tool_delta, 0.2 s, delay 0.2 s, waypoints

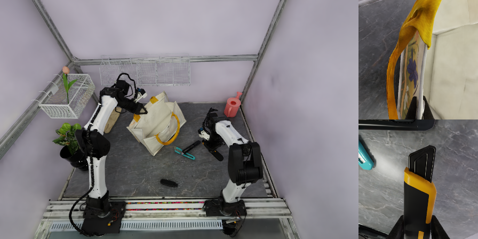R 178 790 412, 1 100 -4, 79 2 62, 33. L -216 664 595, 61 77 19, 69 -40 -60, 5. Camera 878, -1 78 63, 100 2 0

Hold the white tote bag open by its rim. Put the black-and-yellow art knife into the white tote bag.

R500500489498503501467 L497501501499499499495
